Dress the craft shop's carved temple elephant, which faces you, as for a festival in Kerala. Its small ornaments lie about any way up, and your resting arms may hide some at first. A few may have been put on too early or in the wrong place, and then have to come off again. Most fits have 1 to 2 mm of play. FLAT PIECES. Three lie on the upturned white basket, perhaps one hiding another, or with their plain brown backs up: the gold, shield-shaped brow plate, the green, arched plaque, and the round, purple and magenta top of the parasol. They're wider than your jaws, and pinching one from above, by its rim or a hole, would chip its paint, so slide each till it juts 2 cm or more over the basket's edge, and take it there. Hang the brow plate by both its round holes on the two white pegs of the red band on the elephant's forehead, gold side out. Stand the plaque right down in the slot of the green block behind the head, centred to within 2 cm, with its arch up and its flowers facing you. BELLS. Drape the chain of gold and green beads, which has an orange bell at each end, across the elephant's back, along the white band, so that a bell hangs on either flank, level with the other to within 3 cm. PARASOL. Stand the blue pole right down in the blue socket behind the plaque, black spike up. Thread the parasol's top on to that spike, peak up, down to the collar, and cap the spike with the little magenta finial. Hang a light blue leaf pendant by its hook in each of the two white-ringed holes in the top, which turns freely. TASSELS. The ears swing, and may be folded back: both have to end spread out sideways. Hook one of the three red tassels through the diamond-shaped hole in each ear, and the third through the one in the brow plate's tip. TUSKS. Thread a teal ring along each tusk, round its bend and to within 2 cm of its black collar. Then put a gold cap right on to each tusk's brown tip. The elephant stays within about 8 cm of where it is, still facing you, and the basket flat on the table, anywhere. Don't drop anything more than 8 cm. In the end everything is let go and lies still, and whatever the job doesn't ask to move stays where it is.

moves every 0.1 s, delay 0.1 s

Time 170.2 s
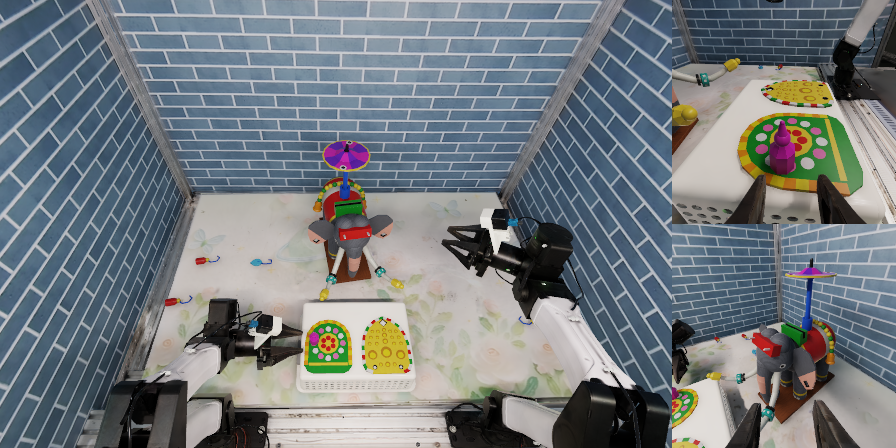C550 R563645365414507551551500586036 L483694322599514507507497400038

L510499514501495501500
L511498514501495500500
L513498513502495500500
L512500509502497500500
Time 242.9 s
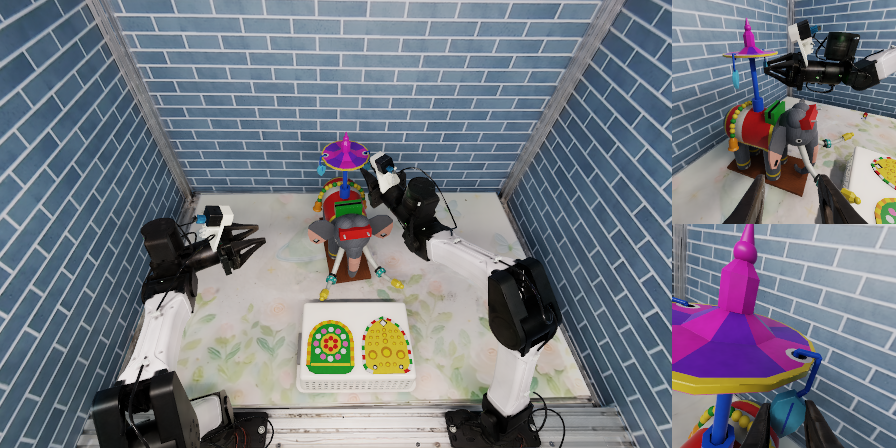C550 R521639417447491585583472549023 L460646364587506548548499413039

R502491500503501502500
R502493500
R501497500
hold
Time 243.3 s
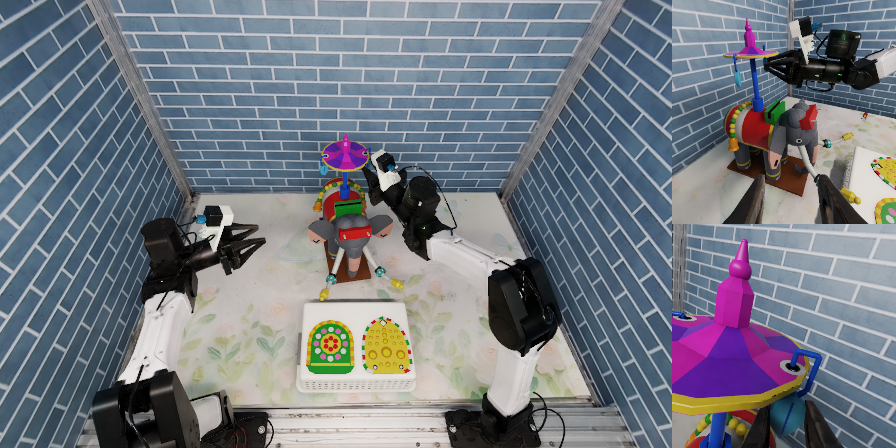C550 R521637417448488585583472547023 L460646364587506548548499413039

hold
hold
R500502500
hold
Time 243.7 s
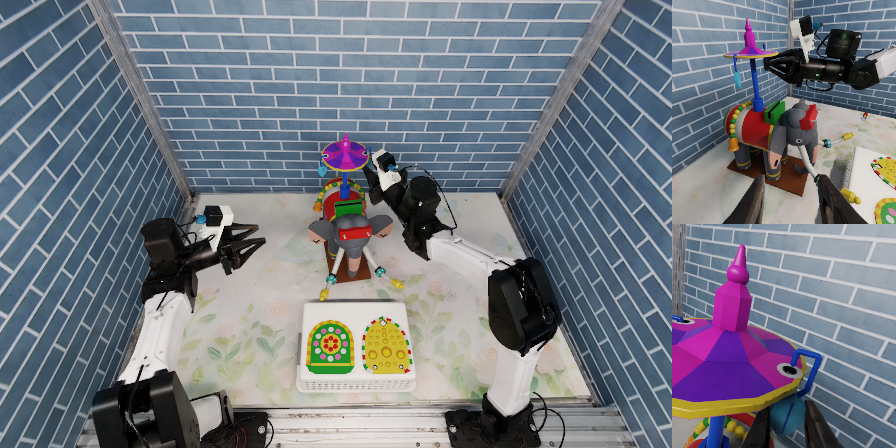C550 R521637417448488585584472547023 L460646364587506548548499413039

R500502500
R500502500
hold
hold
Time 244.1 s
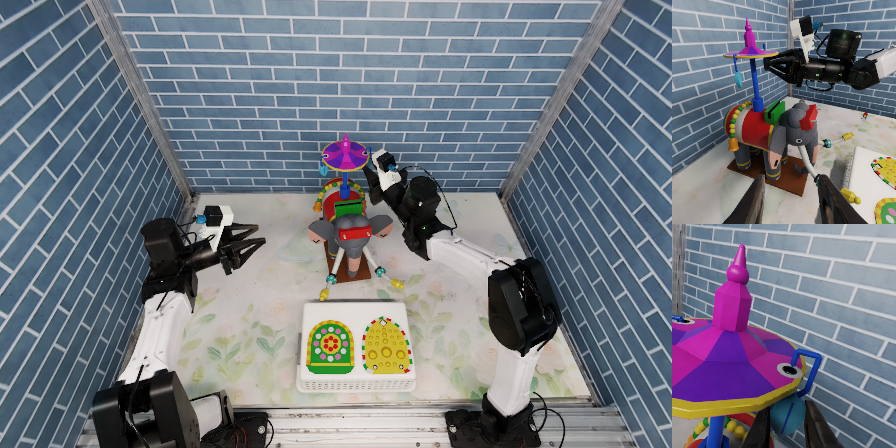C550 R521637418448488585584472547023 L460646364587506548548499413039

R500502500
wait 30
R499503500500500499500
R498505500500501498500
R497508500500502498500
R497509500500502497500
R496509500501502497500
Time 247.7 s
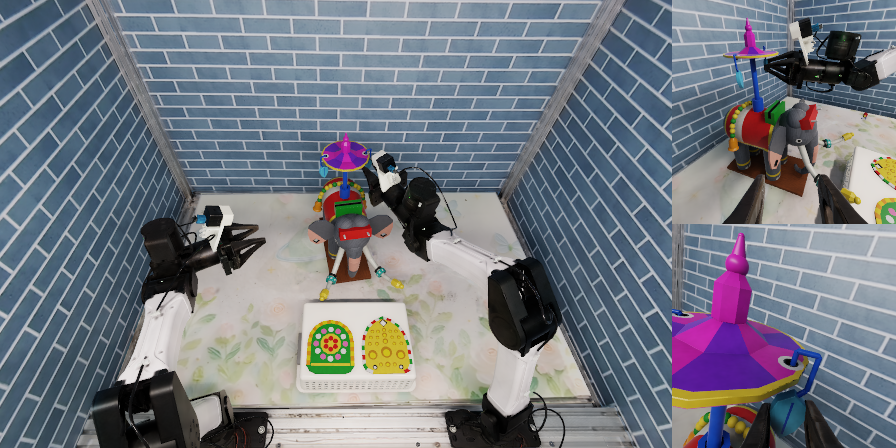C550 R521639418449489585584472547023 L460646364587506548548499413039

R497509500501502497500
R498509500
R498508501
R498508501501500499500
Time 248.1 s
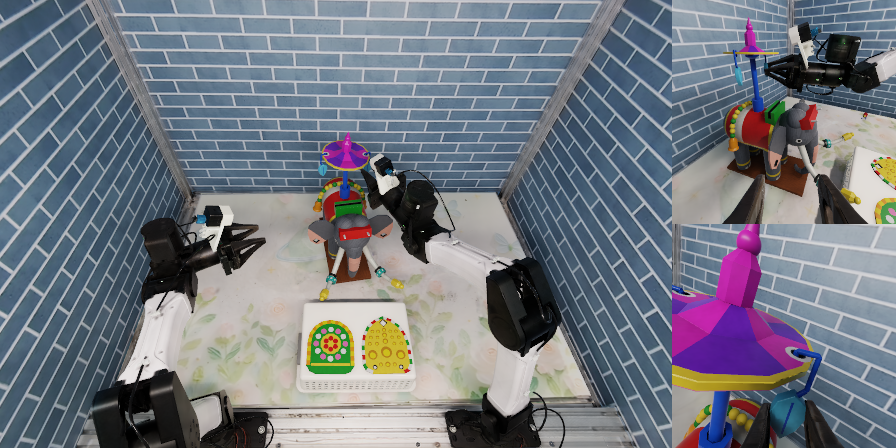C550 R521641417450491586584471546023 L460646364587506548548499413039

R498510501
R498507501
R498503501501499499500
R498500502501499500500
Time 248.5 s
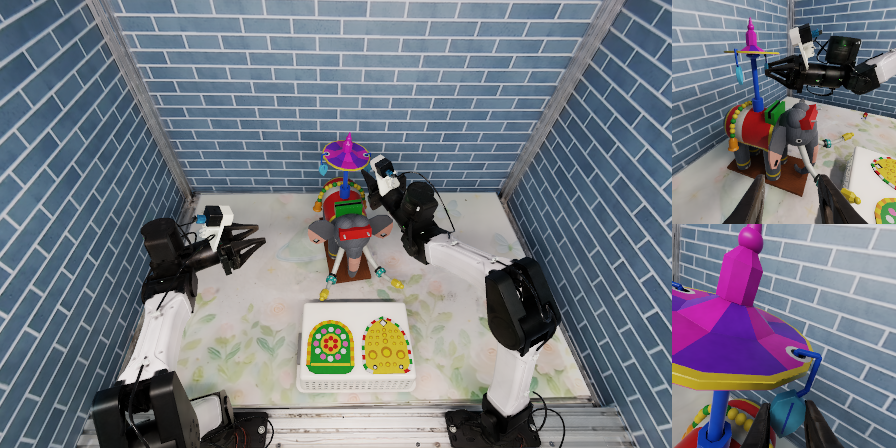C550 R521641417450490586584471545023 L460646364587506548548499413039

R498498502
R498495502501498501500
R498495502
R497495502
R497495501
R497495501
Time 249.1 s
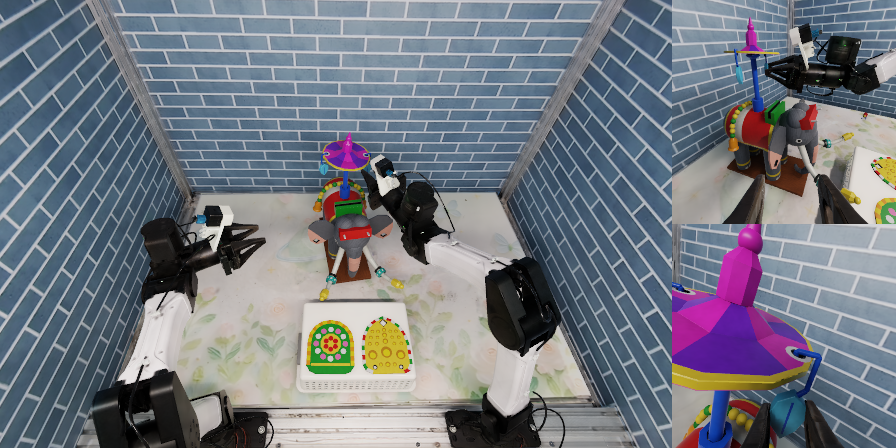C550 R521641417450490586584472546023 L460646364587506548548499413039

R497495501
R497495502
R498496502
R499497502
R500497501
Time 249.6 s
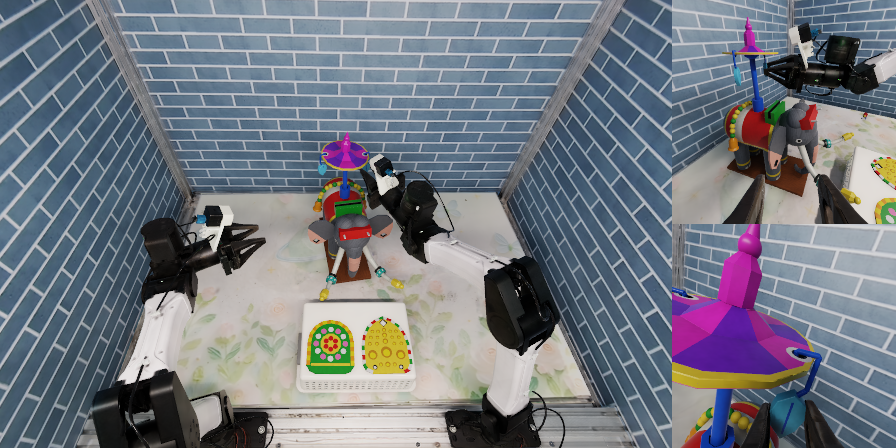C550 R520640417448489585584472547023 L460646364587506548548499413039

R501498500
R501498500
hold
hold
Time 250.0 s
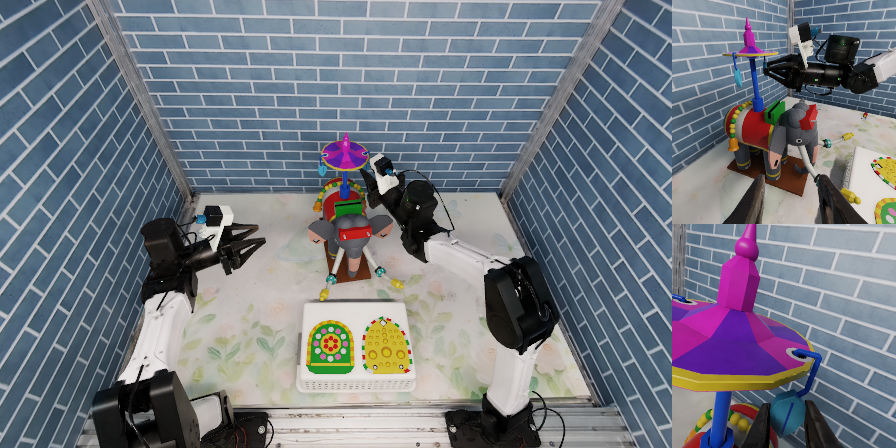C550 R520640418448489585583472547023 L460646364587506548548499413039

hold
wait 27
R500500500500500500517 L510516495492498502500
R500500500500500500517 L520532489483495503500
R500500499500500500512 L533546474475495509500
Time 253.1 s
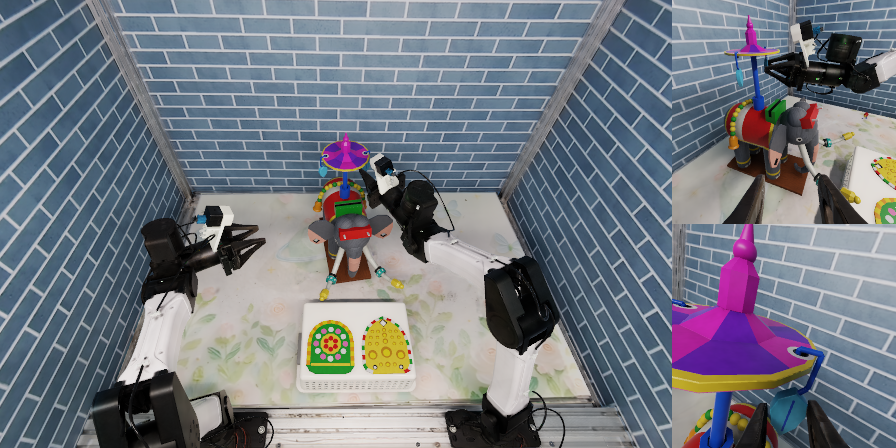C550 R520640418448489585584472547039 L462648364586509549550495414039

L542556461470497513500
R507498487501498500500 L544553456470501520500
R513495475502496501500 L543551454471504524500
R521502457498490499500 L542554455471509530500
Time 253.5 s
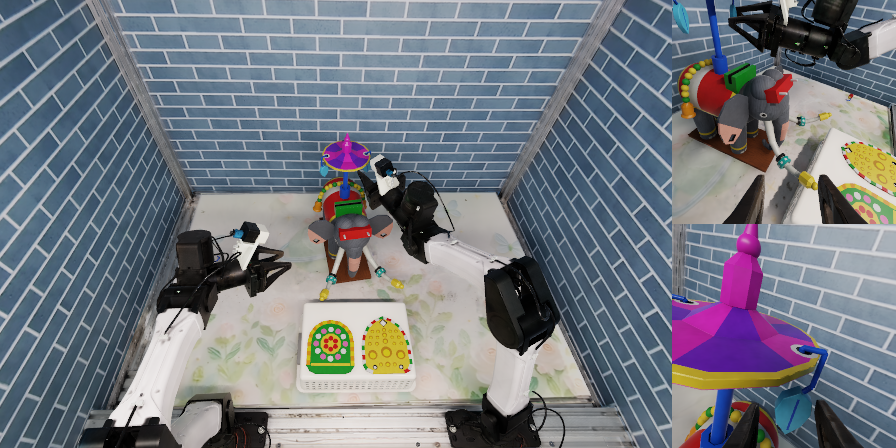C550 R522644416448491585583472548039 L479660350586533540547480414039

R524500444495484499500 L540553456473513534500
R530497434491477499500 L538554456477518539500
R533500429487471499500 L536555455480522542500
R536506429483470500500 L535552454486526543500
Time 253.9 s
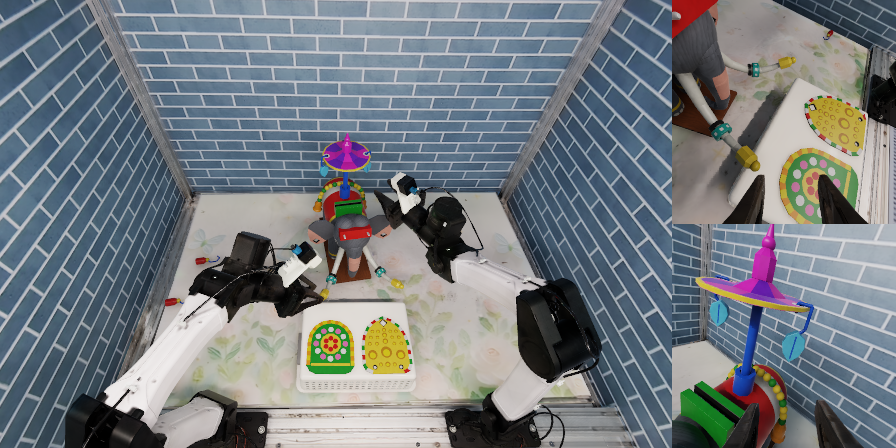C550 R534643399436497577575474561039 L496673336574566510535474410039

R535513428480470500500 L534547454491529543500
R533516428479472502500 L528541458494528538500
R534516429478474504500 L523536462496526533500
R531514438481478505500 L514528471497521525500
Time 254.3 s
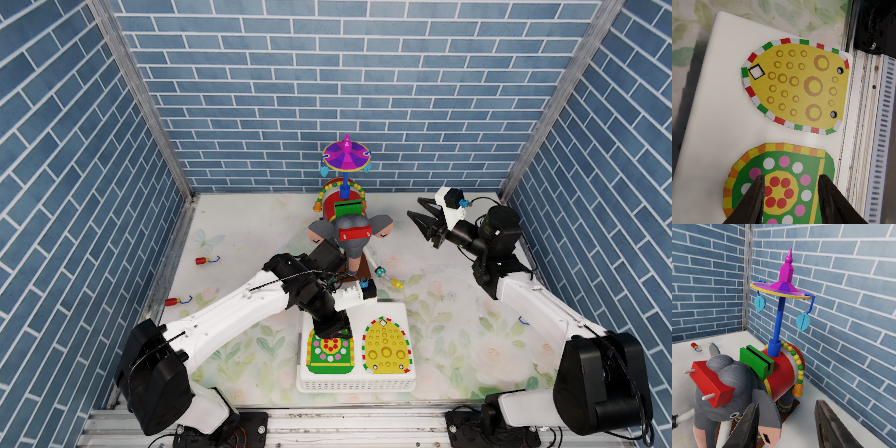C550 R551643380422504563561484577039 L511685321544588483513475404039

R527511448483482505500 L509521477498517520500
R518510460486486505500 L505514484498512514500
R514510469488490504500 L505510487499509510500
R509509478491493503500 L501506491499506506500
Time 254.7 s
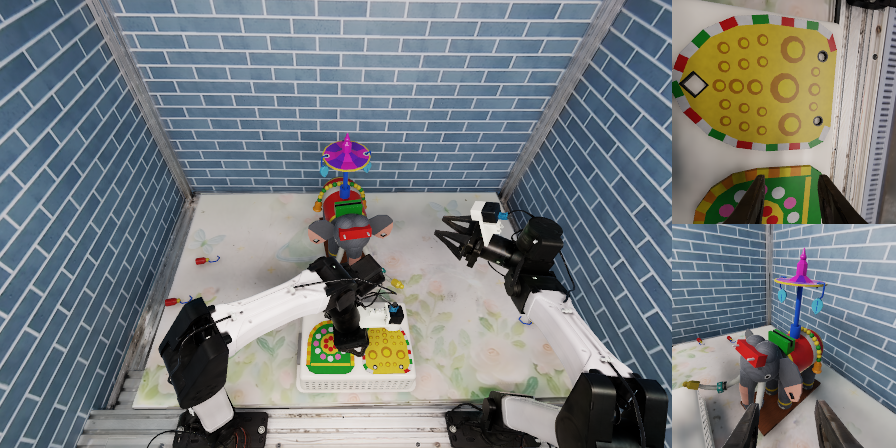C550 R561643369416506554554494584039 L516690317528593478503476403039

R507507485493496502500 L498505494499504505500
R503506489495497502500 L496503496498502504500
R500506491495497501500 L496503496498502504500
R497506493496497501500 L496503496498502503500
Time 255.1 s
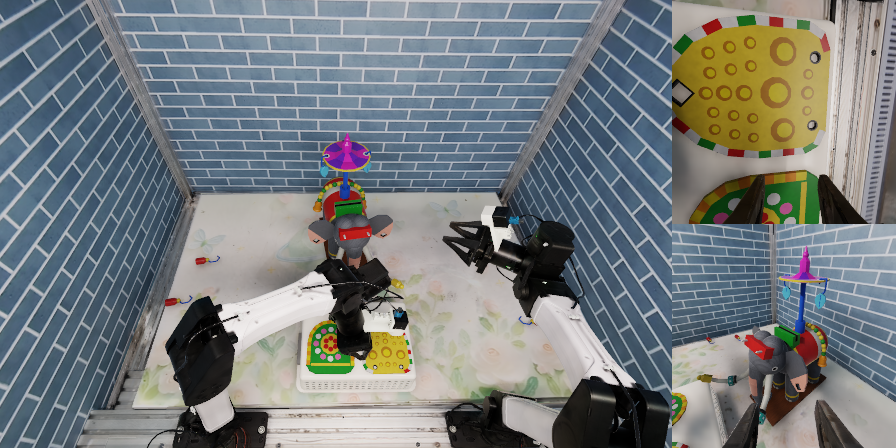C550 R564644366416507553553497585039 L516690316527594477502476403039

R497504494496497501500 L497504496498502503500
R498503495497498501500 L497503497499502503500
R498504495497498501500 L498502498
R498503496497498501500
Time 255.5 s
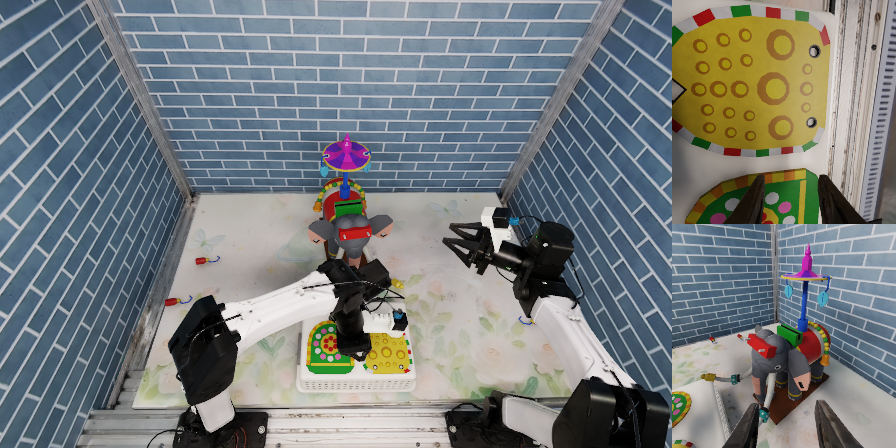C550 R563644366415507552552498585039 L515691315524594476501475403039

R498503496
R499502498
hold
hold
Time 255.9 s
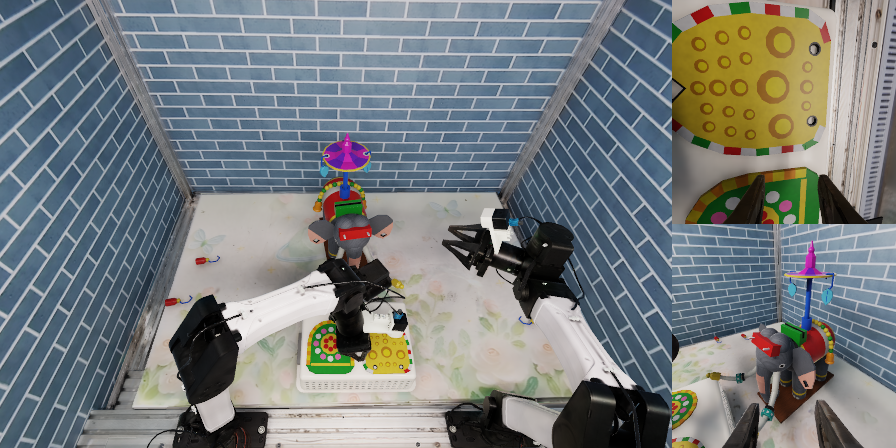C550 R563645365414507551551500586039 L515691315524594476501475403039

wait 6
L501509500
L502519500500499499500
L500523499499498500500
L499523498
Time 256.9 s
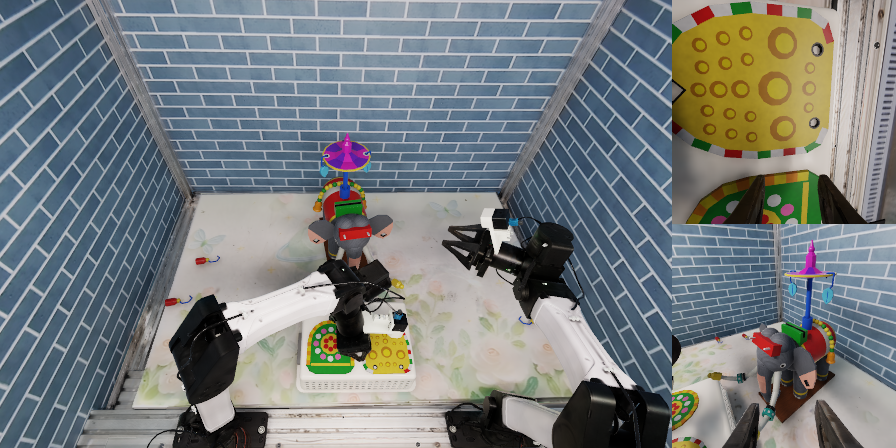C550 R563645365414507551551501586039 L515694315524594476501475403039

L500516499
L500513499499499500500
L500507499
L502501500500500500500
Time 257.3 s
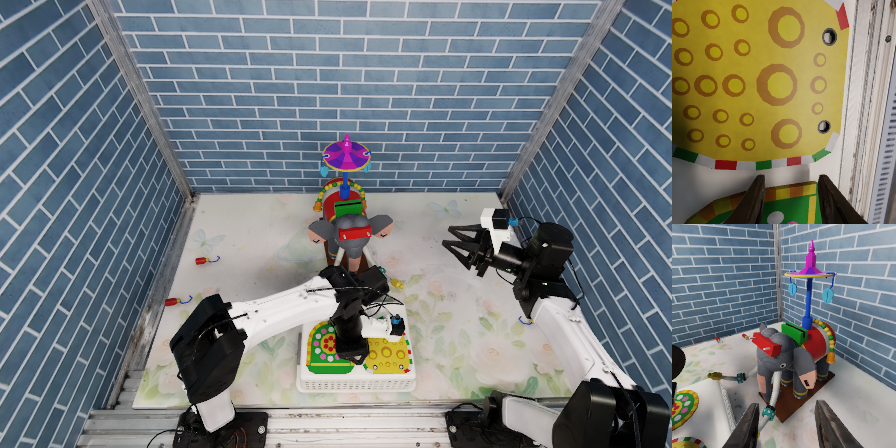C550 R563645365414507551551501586039 L515697315524594476501475403039

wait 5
L495504502499498501500
L490507504498496503500
L487507503497496504500
L484508500496496506500
L480508499495496507500
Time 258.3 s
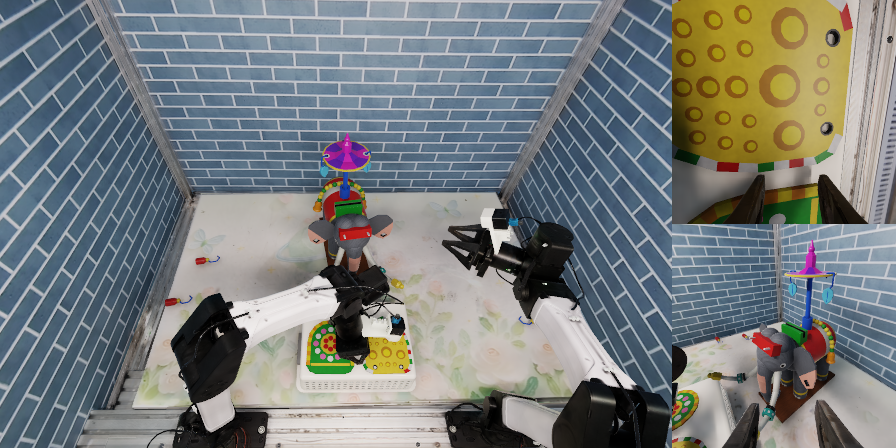C550 R563645365414507551551501586039 L515697316524594476502475403039

L478508498494496508500
L475508497493495509500
L473508496493495510500
L473507495493495510500
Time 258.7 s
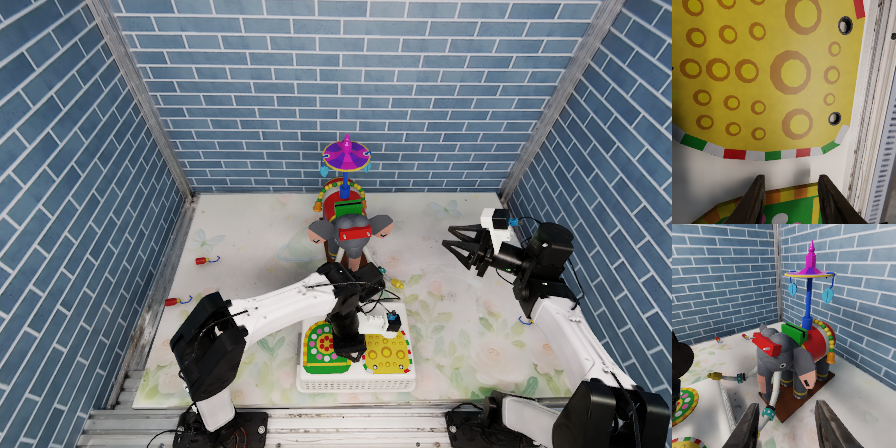C550 R563645365414507551551500586039 L512697317522594474505472404039

L473507494493495510500
L472507493492495511500
L471506493492495511500
L472506493492495511500
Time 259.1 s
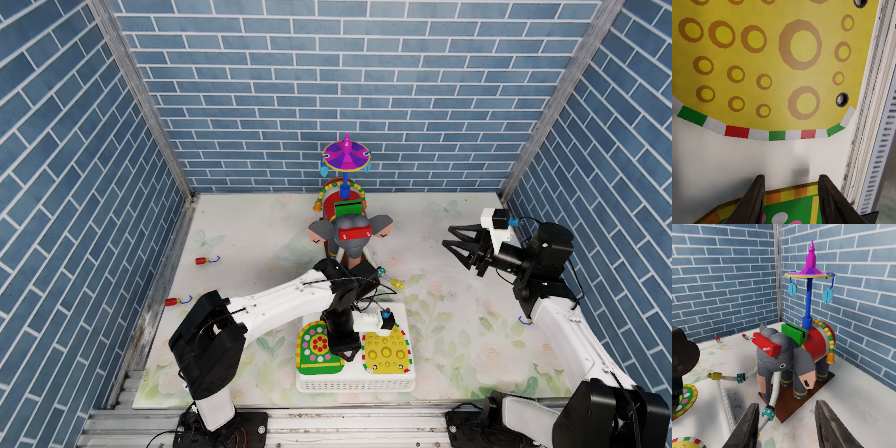C550 R563645365414507551551500586039 L508697317519594471510469405039

L471505492492495511500
L474504493493496510500
L476502494493496509500
L482498494495497507500
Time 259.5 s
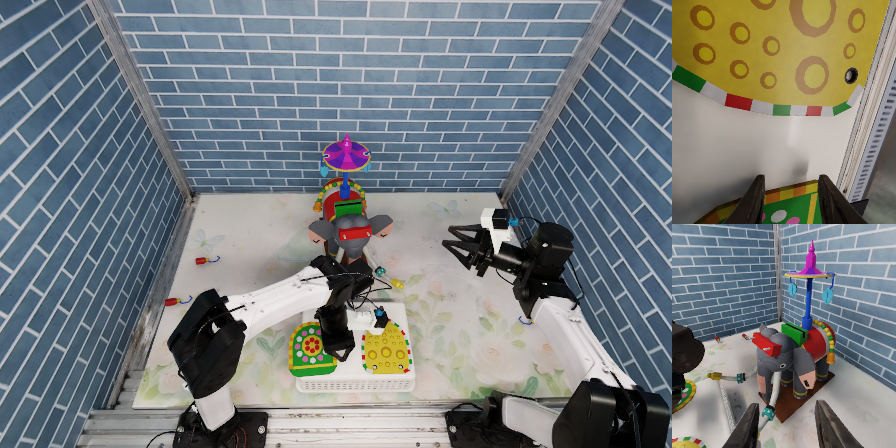C550 R563645365414507551551500586039 L504697317515594468514466407039

L488494494497499505500
L491488494497499504500
L493482494498500503500
L496482496499500501500
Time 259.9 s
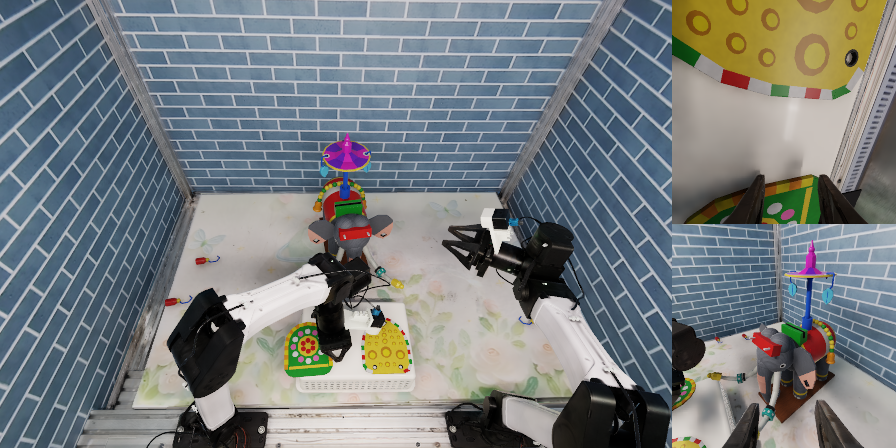C550 R563645365414507551551500586039 L502695316512594467516465408039

L497485497
L496491497
L496494496
L495497496
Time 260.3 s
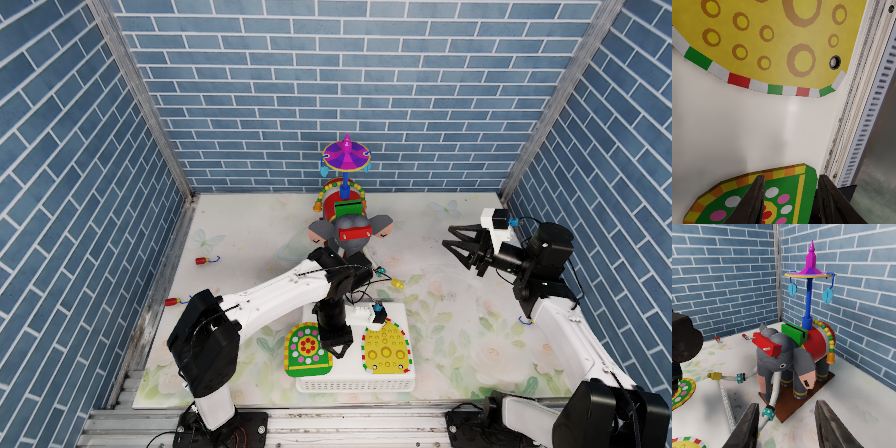C550 R563645365414507551551500586039 L503692317513594467516465407039

L495497496
L495498497
L496497497
L497498498
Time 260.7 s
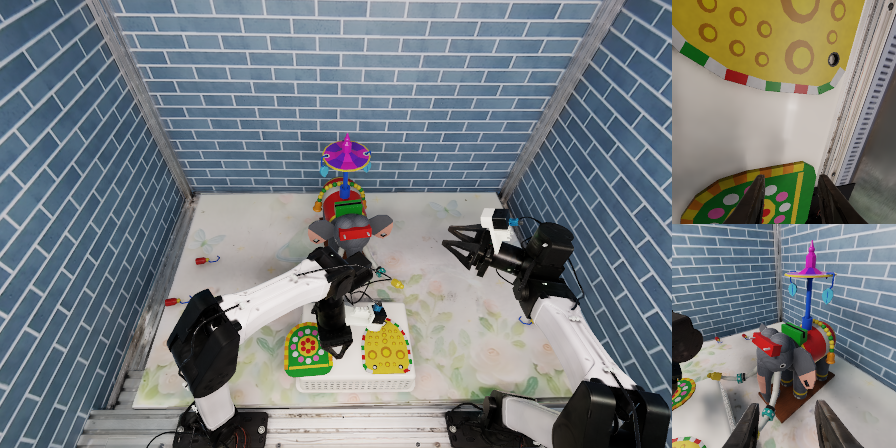C550 R563645365414507551551500586039 L502692316512593466516465408039

L497498498
L498498499
L499498499
hold
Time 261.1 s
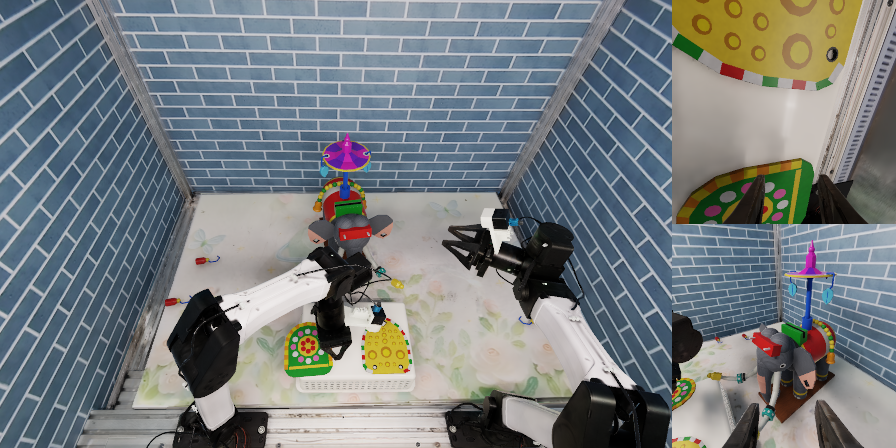C550 R563645365414507551551500586039 L502691316511593466516464408039

hold
hold
hold
hold
hold
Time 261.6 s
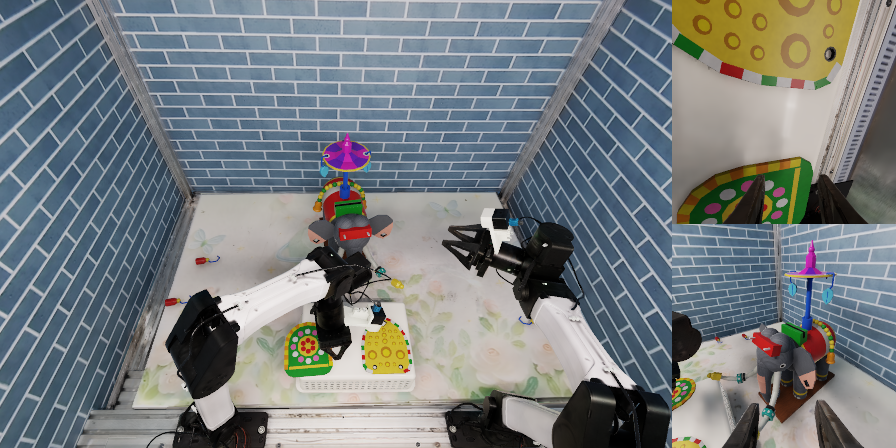C550 R563645365414507551551500586039 L502691316511593466516465408039

hold
hold
L503497499493496489540
L507493499486492478540
L502484506481484466533
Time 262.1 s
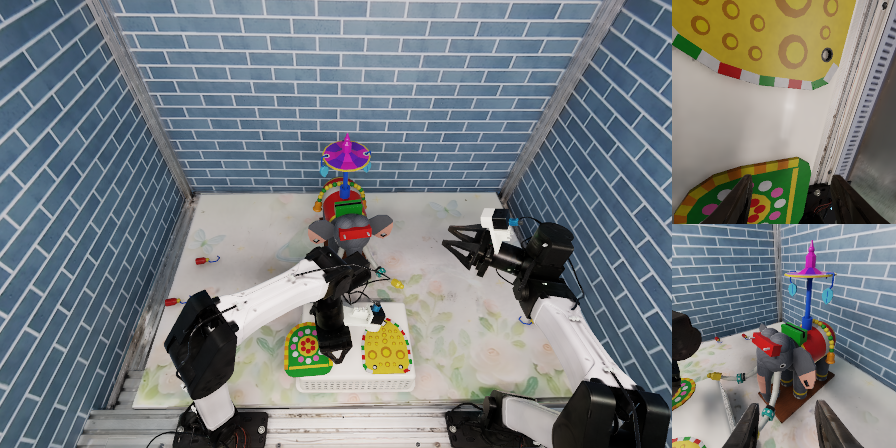C550 R563645365414507551551500586039 L501690315518591462518459411078

L500476513479480459512
L493472519482475455506
L489472522486472454500
L478478522488467458500
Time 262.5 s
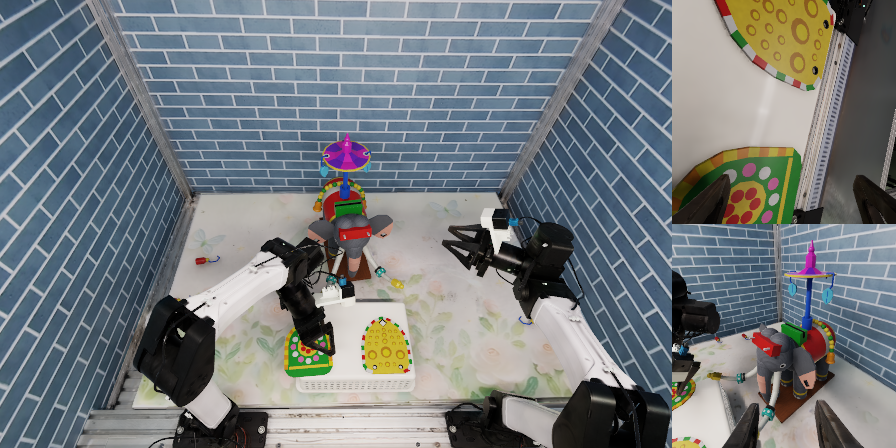C550 R563645365414507551551500586039 L495686320559569458525435428090

L470482525490464463500
L457493522484458473500
L448502518478455482500
L448515508471461492500
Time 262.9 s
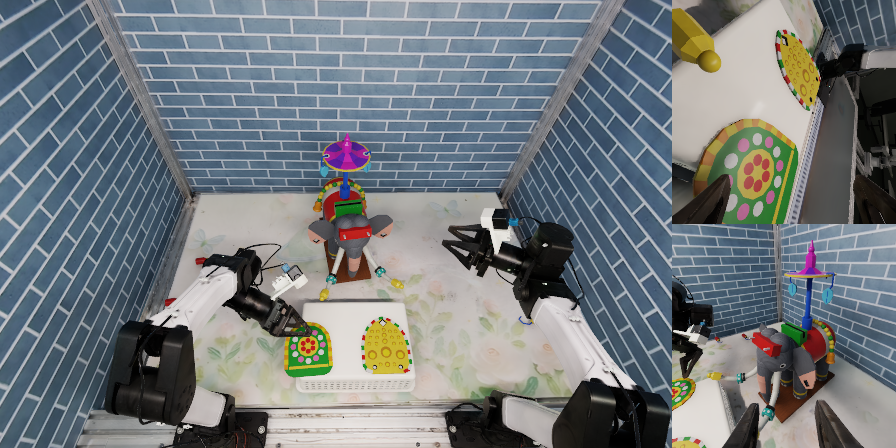C550 R563645365414507551551500586039 L479685327588545485535418455090

L451524500466469498500
L470520492471484495500
L483517486476493492500
L502508481486502488500
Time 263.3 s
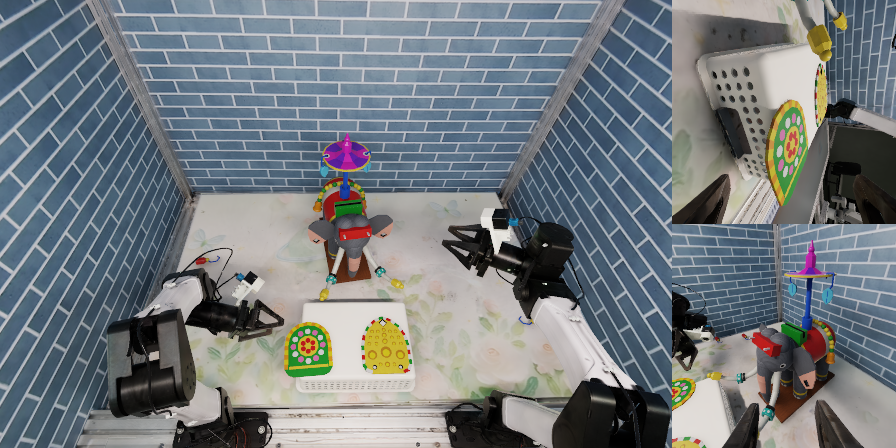C550 R563645365414507551551500586039 L466691328592540498539408492090

L512501479492505486500
L514499482495505488500
L512498486496503490500
L508498491497501492500
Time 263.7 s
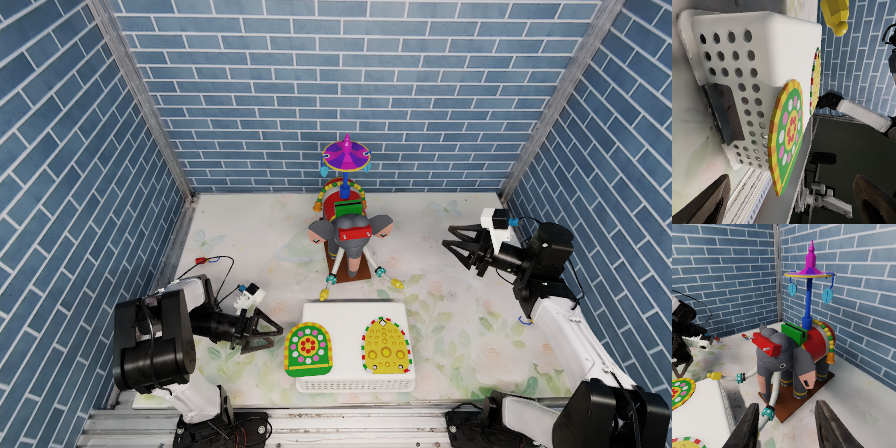C550 R563645365414507551551500586039 L469693323594532491531405495090

L505498495497499494500
L504497497496499495500
L503497498496499496500
L503497499496499496500
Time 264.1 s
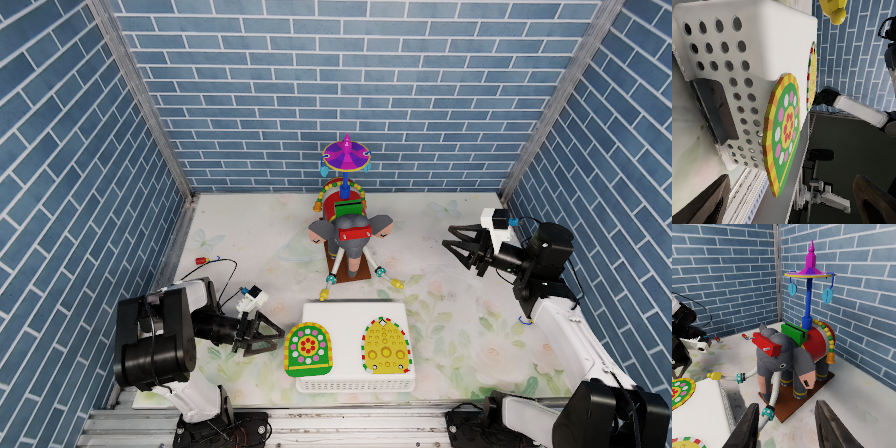C550 R563645365414507551551500586039 L469693322595530491529405495090

L503498498496499496500
L502498499497499497500
L502499499498499498500
L501499499
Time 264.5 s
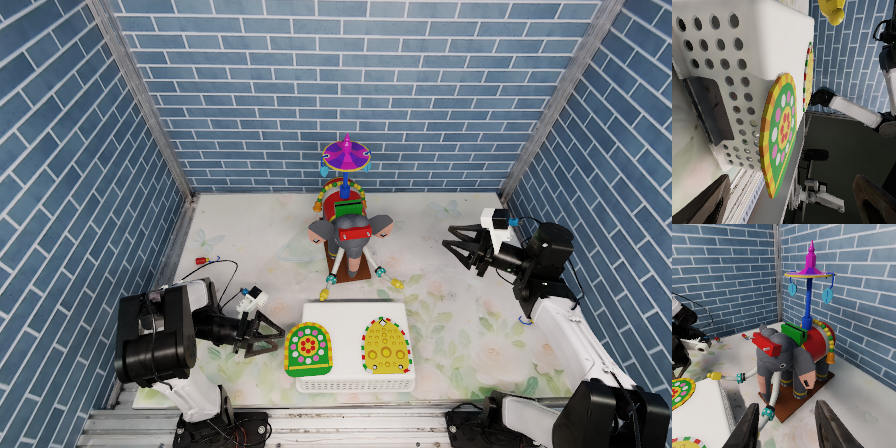C550 R563645365414507551551500586039 L470692322596527491527404498090

hold
hold
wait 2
L506500504500499500500
L512501508501497501500
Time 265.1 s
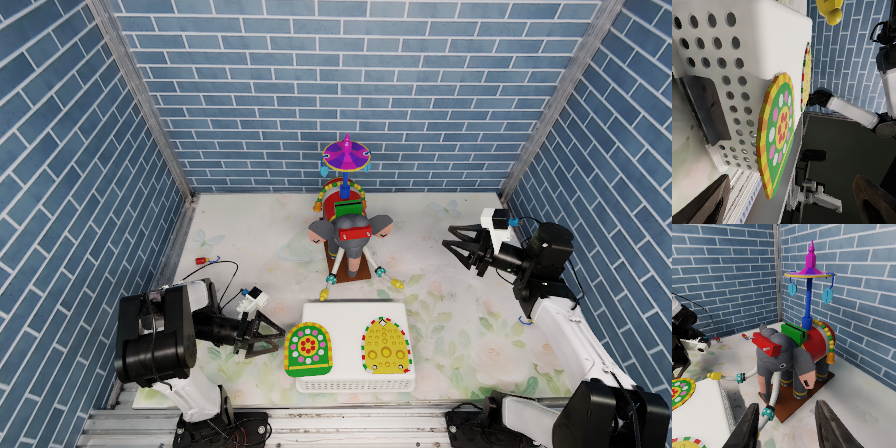C550 R563645365414507551551500586039 L470692321596526491526403499090

L517501507501497501500
L518500507503497501500
L516499505503498500500
L513499503504499500500
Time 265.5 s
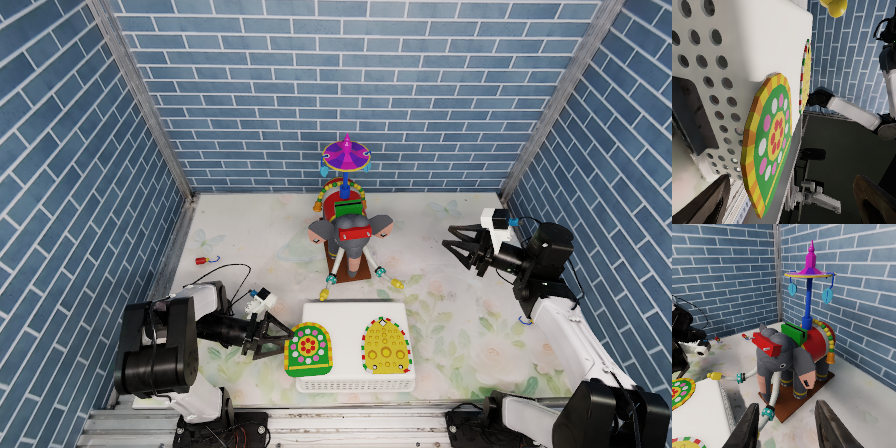C550 R563645365414507551551500586039 L477692320596527489527404499090

L508500503502499500500
L504501504501499500500
L501501506
L500501505
